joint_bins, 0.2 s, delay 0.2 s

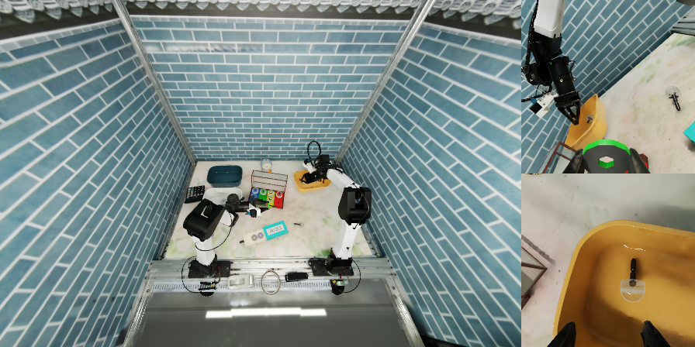R joints 0 118 95 -41 -19 -20, 493 -249 100, 41 34 -85, 44 -89 -14, 52. L joints -24 107 32 76 63 44, 272 16 154, 5 -100 0, -70 -4 -71, 33. Camera -107 61 891, 63 -1 -77, -1 -100 1

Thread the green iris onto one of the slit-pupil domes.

130 130 128 131 137 130 142 128 128 128 128 128 128 67
